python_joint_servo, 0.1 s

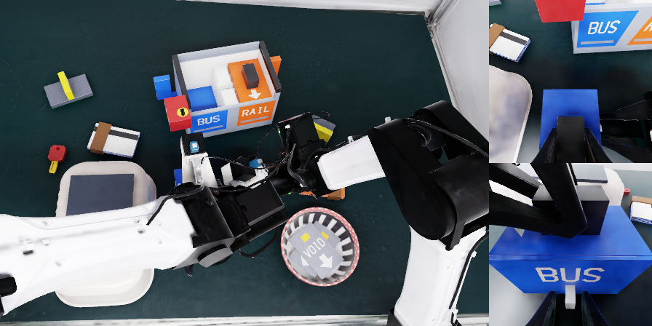R joints 22 119 47 10 -64 -60, 264 -30 13, -15 91 -38, 99 17 0, 25. L joints -66 106 69 -40 -42 -71, 254 15 82, 67 12 -73, 17 -99 -1, 22. Camera 1 2 714, 43 -10 -90, -5 -99 9
right.servo_j([0.390, 2.072, 0.816, 0.178, -1.120, -1.043])
right.gripper.move(0.025)
left.servo_j([-1.156, 1.854, 1.203, -0.697, -0.735, -1.237])
left.gripper.move(0.022)

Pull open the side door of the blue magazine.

right.servo_j([0.391, 2.068, 0.821, 0.177, -1.116, -1.044])
right.gripper.move(0.018)
left.gripper.move(0.000)
